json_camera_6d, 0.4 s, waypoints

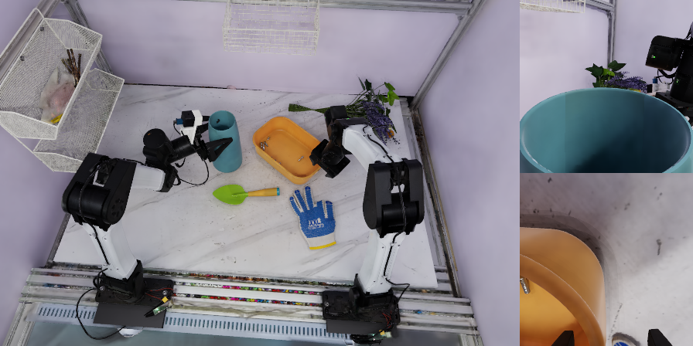R 197 -15 997, -13 38 92, 71 68 -19, 45. L -105 -122 882, 90 -42 12, 42 78 -46, 79. Camera 915, 1 -49 -87
{"right": {"position": [0.197, -0.015, 0.997], "rotation": [0.695, -0.624, 0.358, 0.708, 0.681, -0.186], "gripper": 0.045}, "left": {"position": [-0.105, -0.122, 0.882], "rotation": [-0.099, -0.459, -0.883, 0.421, 0.785, -0.455], "gripper": 0.079}}

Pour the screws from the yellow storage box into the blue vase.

{"right": {"position": [0.191, -0.014, 1.004], "rotation": [0.693, -0.624, 0.362, 0.709, 0.680, -0.185], "gripper": 0.046}, "left": {"position": [-0.105, -0.122, 0.882], "rotation": [-0.099, -0.459, -0.883, 0.421, 0.785, -0.455], "gripper": 0.060}}
